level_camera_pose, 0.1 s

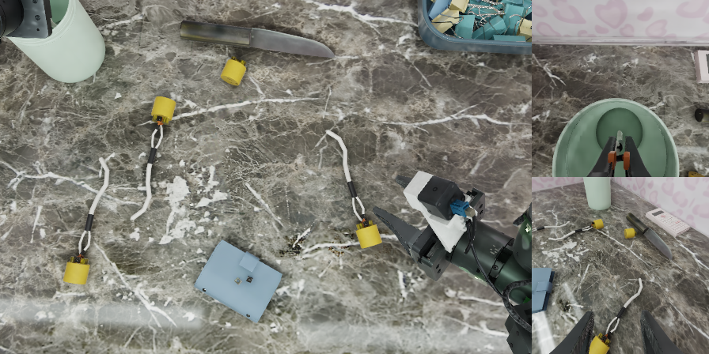R 169 616 72, -69 48 54, 62 0 79, 44. L -280 607 329, 3 78 62, 100 0 -4, 11. Camera 768, 2 99 16, 100 -2 0
R542654268431548554562500579044 L430652332503578562600500496011

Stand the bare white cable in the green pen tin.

R542654268431548554562500578044 L429653333502580560600500497000
